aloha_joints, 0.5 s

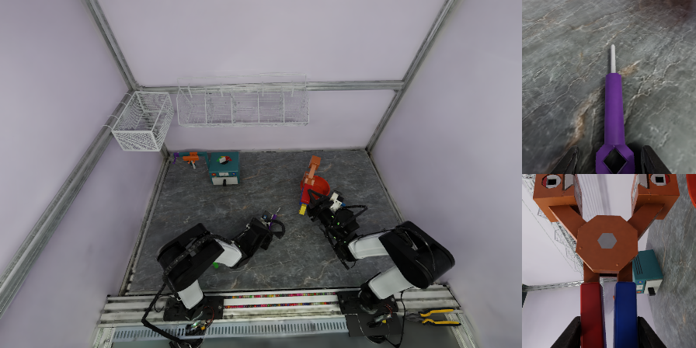R joints 25 90 16 74 -3 99, 349 -130 159, 89 46 2, -5 15 -99, 40. L joints -49 98 27 34 -15 -10, 279 42 14, 68 -41 -61, -53 -85 -2, 50. Camera -106 77 873, 63 -2 -78, -3 -100 0
[-0.862, 1.713, 0.472, 0.588, -0.262, -0.174, 0.51, 0.440, 1.564, 0.287, 1.299, -0.048, 1.735, 0.42]

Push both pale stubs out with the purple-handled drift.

[-0.865, 1.711, 0.474, 0.604, -0.263, -0.176, 0.52, 0.440, 1.564, 0.287, 1.299, -0.048, 1.735, 0.00]
